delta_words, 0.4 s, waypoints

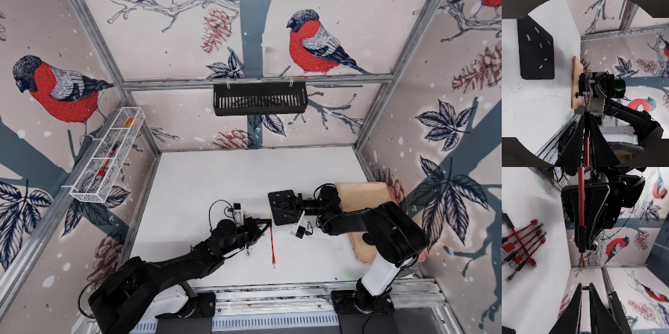R 89 710 389, -100 1 2, -1 -100 2, 12. L 51 712 327, 84 19 51, 21 -98 2, 8. Camera 891, -1 77 64, 100 1 0

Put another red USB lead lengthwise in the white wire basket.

R left 5 down 2 near 5 tipaway 0 close 12 L up 2 tipaway 1 close 8
